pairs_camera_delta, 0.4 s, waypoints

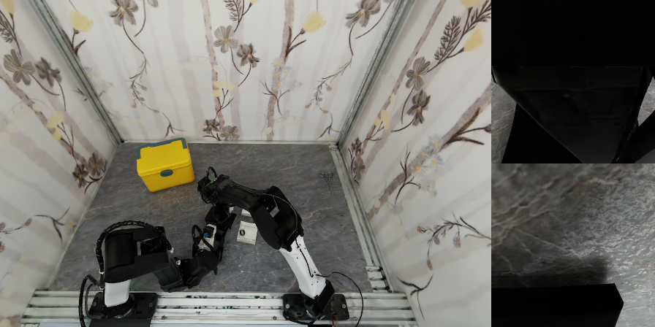R -97 263 893, -8 80 59, 95 24 -20, 7. L -118 287 895, 28 -41 87, 95 24 -19, 62. Camera 886, 1 -64 -77

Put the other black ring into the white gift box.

R: position x=+1 y=-19 z=-18 rotation rx=+0.6 ry=+0.0 rz=-0.4 grip=-6 | L: position x=-4 y=+4 z=+2 rotation rx=-0.9 ry=-0.6 rz=+0.3 grip=-3
